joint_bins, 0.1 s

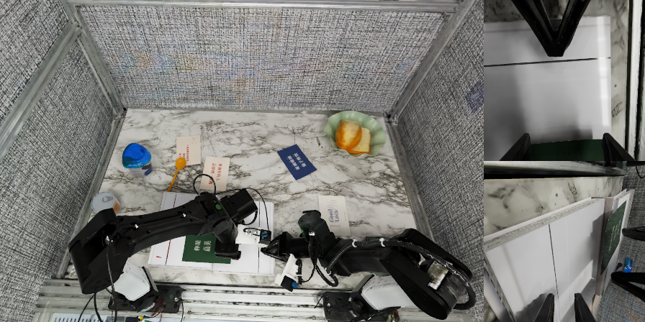R joints 43 82 12 29 -37 -113, 142 -41 42, 5 85 -53, 7 52 85, 18. L joints -54 87 56 -48 11 38, 140 49 77, -5 -25 -97, -100 8 4, 61. Camera -132 24 933, 56 2 -83, 4 -100 0

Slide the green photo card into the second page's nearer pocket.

128 135 126 136 129 128 55 129 130 123 134 128 129 170
